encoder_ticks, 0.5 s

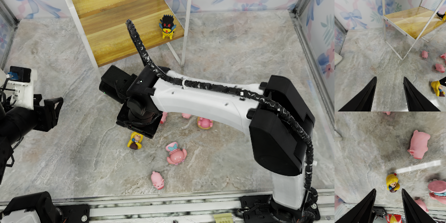R joints 58 116 94 -55 -3 81, 225 71 74, 7 21 -98, -38 -90 -22, 52. L joints 7 43 31 -23 17 11, 277 288 164, 80 -20 -56, -23 -97 2, 59. Camera -41 -4 701, 45 -2 -89, -5 -100 0
2706,3367,3113,1427,2018,2971,52,2132,2537,2399,1790,2245,2171,59

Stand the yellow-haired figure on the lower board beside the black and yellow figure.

2712,3382,3125,1397,2015,2985,52,2292,2515,2426,1698,2347,2268,60
